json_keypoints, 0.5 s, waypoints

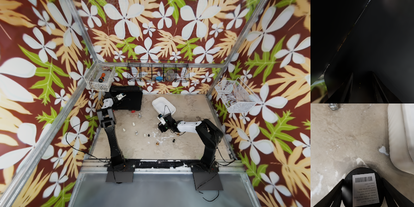R 327 -6 23, 44 40 -81, 67 -74 0, 81. L 617 432 56, 69 -25 -68, -67 -57 -47, 44. Camera -116 66 895, 63 -1 -78, 0 -100 1
{"right": {"points": [274.3, -54.3, 120.0, 292.9, 30.9, 23.3, 360.9, -43.9, 23.3]}, "left": {"points": [534.5, 462.1, 137.7, 595.8, 414.1, 40.9, 638.6, 450.5, 71.0]}}

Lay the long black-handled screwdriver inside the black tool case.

{"right": {"points": [270.2, -55.1, 117.5, 285.1, 34.8, 21.4, 360.7, -47.8, 21.1]}, "left": {"points": [476.4, 452.1, 162.4, 538.5, 409.0, 63.9, 575.9, 455.3, 88.1]}}
